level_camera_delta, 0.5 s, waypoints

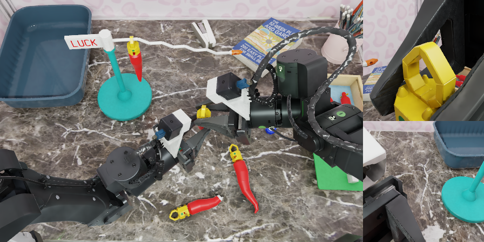R 39 482 262, -92 35 15, 12 -9 99, 25. L 46 520 263, 76 -10 64, 64 -1 -77, 27. Camera 716, 0 89 46, 100 0 0

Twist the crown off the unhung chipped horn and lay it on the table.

R501505486494473497475 L502496486505539501473
